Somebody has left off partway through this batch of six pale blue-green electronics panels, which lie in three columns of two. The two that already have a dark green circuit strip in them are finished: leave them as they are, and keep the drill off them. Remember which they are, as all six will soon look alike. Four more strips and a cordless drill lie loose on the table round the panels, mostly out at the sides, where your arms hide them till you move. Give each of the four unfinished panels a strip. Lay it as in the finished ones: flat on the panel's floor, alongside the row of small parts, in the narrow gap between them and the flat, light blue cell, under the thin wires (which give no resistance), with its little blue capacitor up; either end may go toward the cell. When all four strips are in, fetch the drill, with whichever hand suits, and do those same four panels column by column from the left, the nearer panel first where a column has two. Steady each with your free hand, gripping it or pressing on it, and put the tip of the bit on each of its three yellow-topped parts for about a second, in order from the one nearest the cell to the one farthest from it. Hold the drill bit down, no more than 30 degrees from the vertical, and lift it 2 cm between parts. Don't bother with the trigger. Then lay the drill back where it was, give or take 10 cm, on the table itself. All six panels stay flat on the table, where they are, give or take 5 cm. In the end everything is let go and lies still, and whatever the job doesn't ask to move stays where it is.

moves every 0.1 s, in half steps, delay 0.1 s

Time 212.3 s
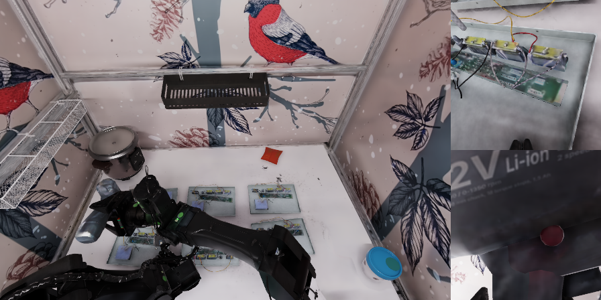C545 R416629321401512506510594469047 L442697317461562568592527529000

R498490499 L501524490489500495500
R498490499 L501524490489500495500
R498492499 L501524490489500495500
R498492499 L501524490489500495500
R498492499 L501524490489500495500
R498492499 L501524490489500495500
R496500501 L501524490489500495500
R496506501501500502490 L501524490489500495500
R493514502500500500490 L501524490489500495500
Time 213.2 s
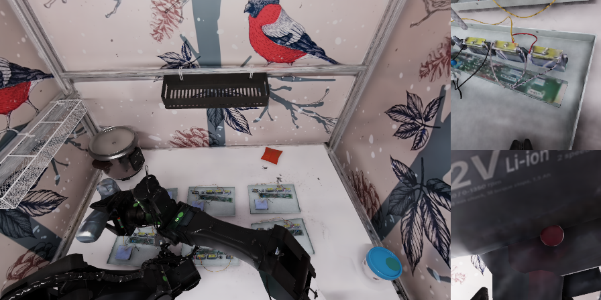C545 R416630321401513506511594469047 L442697317461562568592527528000

R493518502 L501524490489500495500
R493516502 L501524490489500495500
R493512502499500502490 L501524490489500495500
R496508501500500500490 L501524490489500495500
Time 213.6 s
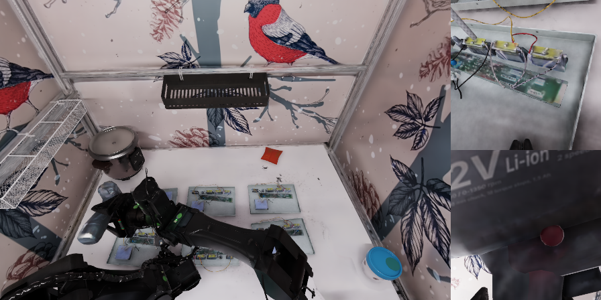C545 R415633321401515505512594468047 L442697317461562568592527528000

R498512499499500498490 L501524490489500495500
R498516499 L501524490489500495500
R500522500497500495490 L501524490489500495500
R500522500497502495490 L501524490489500495500
R500522500497500495490 L501524490489500495500
R500522500497500495490 L501524490489500495500
R501522498497500495490 L501524490489500495500
R501522498497500495490 L501524490489500495500
R501522498497500495490 L501524490489500495500
R500520500497500495490 L501524490489500495500
R500520500497500495490 L501524490489500495500
R500520500 L501524490489500495500
R500518500 L501524490489500495500
R500516500 L501524490489500495500
R500514500 L501524490489500495500
R505482497501500504490 L501524490489500495500
R510450494505500512490 L501524488489500495500
R517418492510500519490 L501524490489500495500
R521386489512500526490 L501524490489498495500
R540382488512502526490 L501524490489500495500
R553380487512502524490 L501524490489500495500
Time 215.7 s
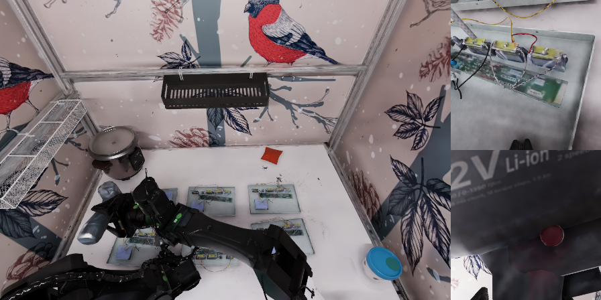C545 R415633321401515505512594468047 L442697317461562568592527528000

R564376486512502524490 L501524488489500495500
R563374489510502523490 L501524488489500495500
R553382493511502521490 L501524490489498493500
R543390495511502521490 L501524490489500495500
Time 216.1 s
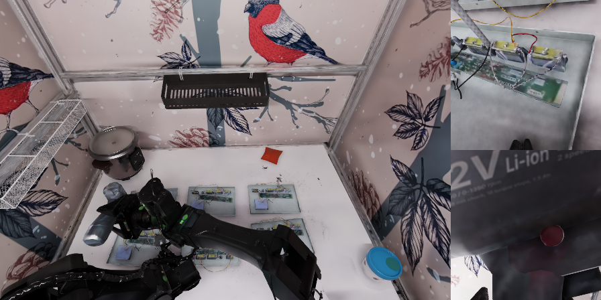C545 R420632321401516507513594467047 L442697317461562568592527528000

R536400491510502519490 L501524488489500495500
R532410488508500517490 L501524488489500495500
R530416489509500515490 L501524490489498495500
R530418489507500514490 L501524490489500495500
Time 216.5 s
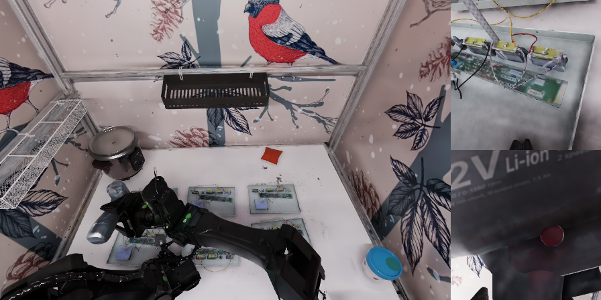C545 R421633321402517507514593467047 L442697317461562568592527528000

R530414489508500517490 L501524490489500495500
R530412489508500517490 L501524488489500495500
R529412491508500517490 L501524488489500495500
R527410491508500517490 L501524488489500495500
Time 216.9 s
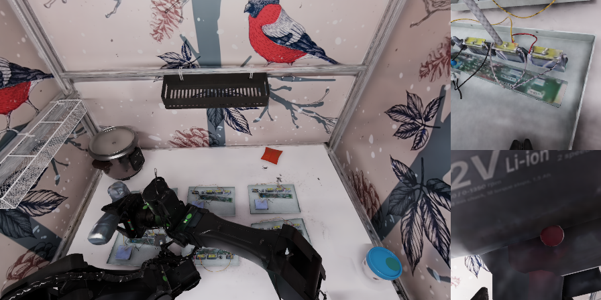C545 R422633321402517507514593467047 L442697317461562568592527528000

R527410491508500517490 L501524488489500495500
R527410491508500517490 L501524488489500495500
R525412492508500517490 L501524488489500495500
R519418492508500517490 L501524488489500495500
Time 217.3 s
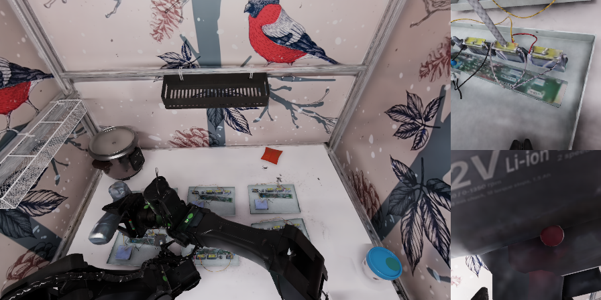C545 R423630321402517507513593467047 L442697317461562568592527528000

R512434493507500514490 L501524488489500495500
R505460495505500512490 L501524488489500495500
R497488497502500507490 L501524488489500495500
R492504500 L501524488489500495500
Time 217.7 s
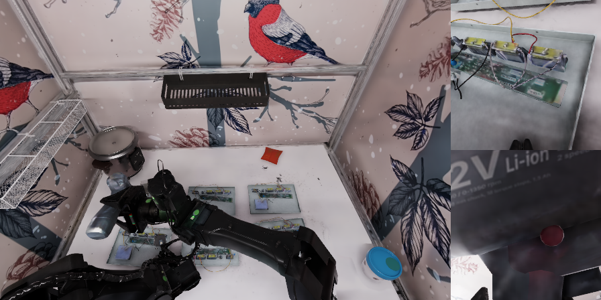C545 R426621320401511508508595470047 L442697317461562568592527528000

R491508502 L501524488489500495500
R491508502 L501524488489500495500
R486522505500500500490 L501524488489500495500
R481534508499500498490 L501524488489500495500
R479548511497500495490 L501524488489500495500
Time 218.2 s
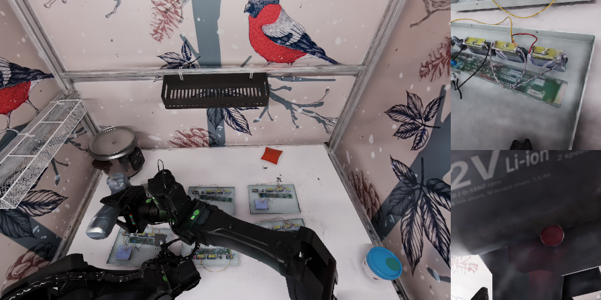C545 R426621320401511508508595470047 L442697317461562568592527528000

R476562514495500495490 L501524488489500495500
R474568514496500493490 L501524488489500495500
R474566514496500493490 L501524488489500495500
R479556511 L501524488489500495500
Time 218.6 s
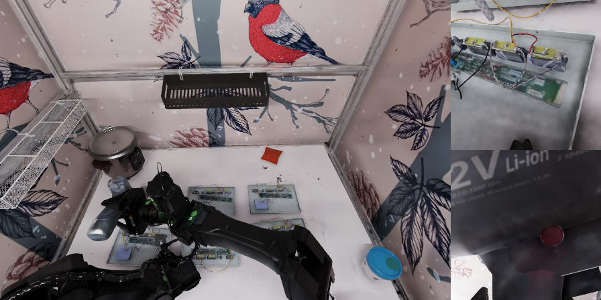C545 R424627321401515508512594468047 L442697317461562568592527528000

R481542510 L501524488489500495500
R486536507499500498490 L501524488489500495500
R488536505497500495490 L501524488489500495500
R488542505496500493490 L501524488489500495500
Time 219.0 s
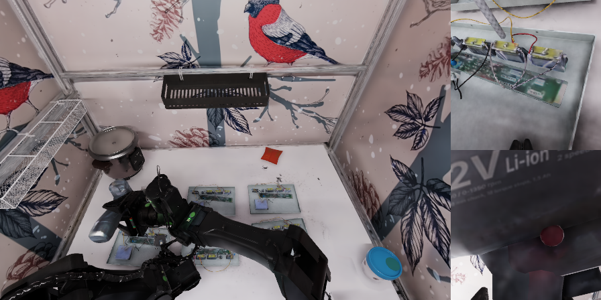C545 R424630321402516508513593467047 L442697317461562568592527528000

R488548505494500490490 L501524488489500495500
R490546506494500490490 L501524488489500495500
R488542505496500493490 L501524488489500495500
R488538505497500495490 L501524488489500495500
R488534507 L501524488489500495500
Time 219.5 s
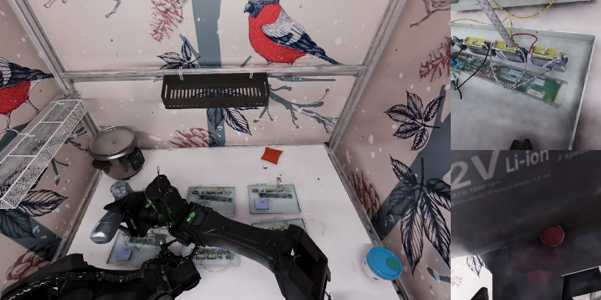C545 R424631321402519507515593466047 L442697317461562568592527528000

R488534507 L501524488489500495500
R488534507 L501524488489500495500
R488530505 L501524488489500495500
R491516504 L501524488489500495500
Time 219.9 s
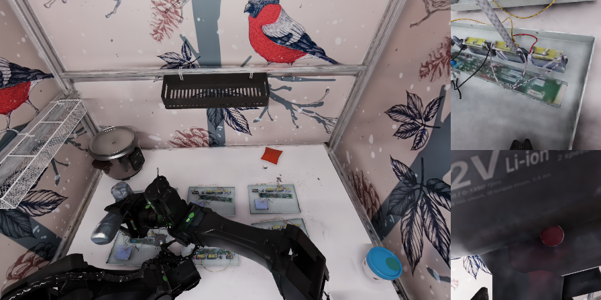C545 R423634321402520507516592465047 L442697317461562568592527528000

R493514504 L501524488489500495500
R493514504 L501524488489500495500
R493514504 L501524488489500495500
R491512502 L501524488489500495500
R493510502 L501524488487500495500
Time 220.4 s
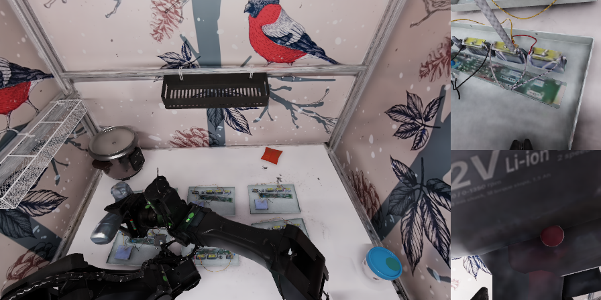C545 R423634322402519507516593465047 L442697317461561569592527529000

R495510503500500500490 L501524488487500495500
R507468498504500507490 L502524486487500495500
R515428491510500517490 L500524485487500495500
R524388488514500524490 L502524486486500496500
